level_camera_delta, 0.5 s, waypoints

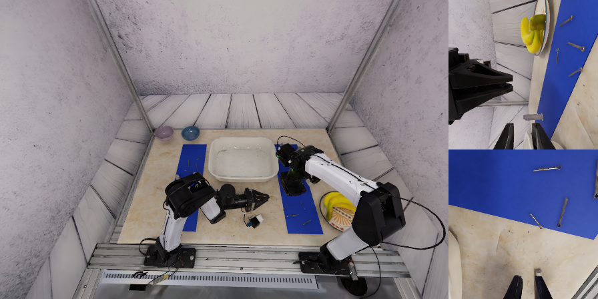R 246 736 387, 0 100 -1, 22 -1 -98, 9. L 150 758 373, 99 7 14, -7 100 -5, 15. Camera 862, -3 76 65, 100 4 0

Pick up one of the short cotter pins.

R507547496499460500512 L460480495504502497498
